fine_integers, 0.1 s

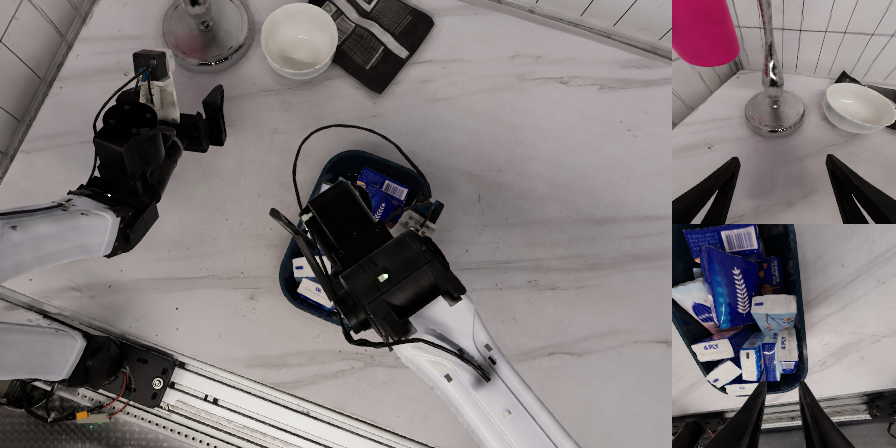R 219 -26 121, 10 0 -99, -23 -97 -3, 32. L 400 321 83, 90 17 -40, 20 -98 3, 90. Camera 145 0 751, 20 7 -98, 34 -94 0
21867,-2581,12149,-31015,3592,-1563,3179,39968,32110,8320,-25410,-2856,-16774,8960

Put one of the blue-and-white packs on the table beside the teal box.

21925,-2866,11805,-30941,3347,-1602,3710,39971,32111,8328,-25407,-2856,-16777,8960
